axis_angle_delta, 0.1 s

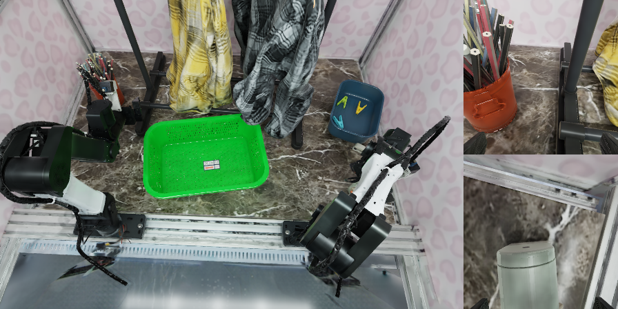R 127 -454 94, 6 -33 -94, -97 -25 3, 89. L 386 323 121, 95 7 -30, 8 -100 3, 94. Camera -188 -47 857, 47 0 -88, 4 -100 2

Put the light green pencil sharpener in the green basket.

right position: 1.1 -0.6 -1.9; rotation: 0.16 -0.39 0.91 4.1; gripper: 8.9
